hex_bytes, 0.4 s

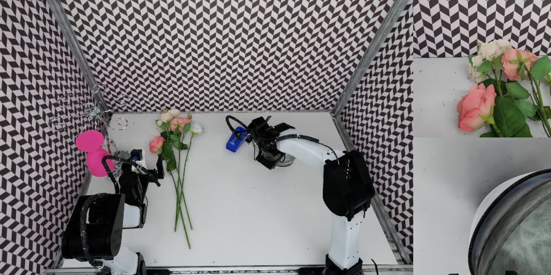R 255 791 515, 30 91 28, 63 -41 66, 27. L -226 739 493, 4 14 99, 100 -1 -4, 93. Camera 873, -1 78 62, 100 1 0

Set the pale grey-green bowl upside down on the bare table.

7FF80180F800800800C28800800800800800800000
